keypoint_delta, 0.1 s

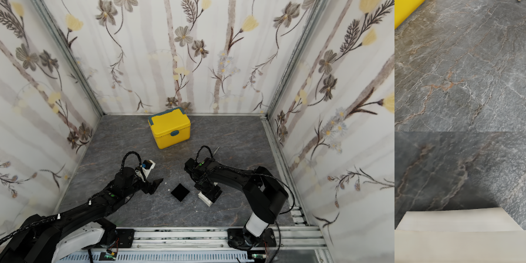R 68 846 310, 15 99 0, 73 -11 -67, 72. L -197 806 385, 55 52 66, 77 -1 -64, 87. Camera 888, 1 77 64, 100 -1 0

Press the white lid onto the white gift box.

R512503501473495496469512504 L500500500503500497497500503
